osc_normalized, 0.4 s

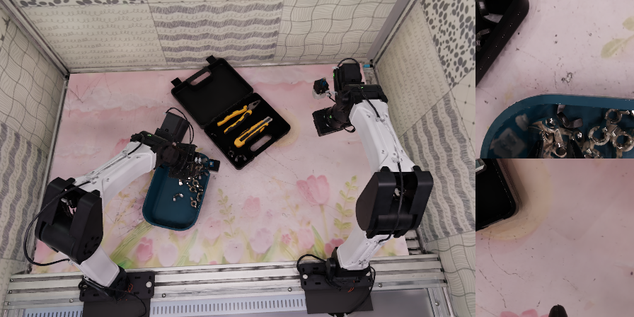R 403 -300 138, 24 7 -97, 25 -97 -1, 0. L 321 80 60, 8 -39 -92, -95 25 -19, 19. Camera -8 -29 924, 38 -2 -92, -5 -100 0

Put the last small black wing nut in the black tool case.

[0.000, 0.000, 0.000, 0.000, 0.000, 0.000, 1.00, -0.002, 0.005, -0.005, 0.002, 0.003, 0.004, 0.57]
